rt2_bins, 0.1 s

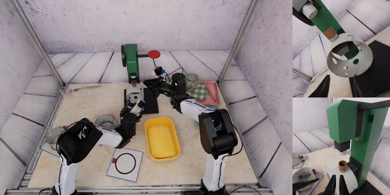R 491 -50 269, 51 86 -6, 86 -51 -5, 5. L 449 35 150, 100 0 -4, -2 -77 -64, 39. Camera -133 -49 875, 65 0 -76, -2 -100 -2

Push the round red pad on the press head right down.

0 125 124 150 127 128 119 246 128 128 130 117 131 133 142
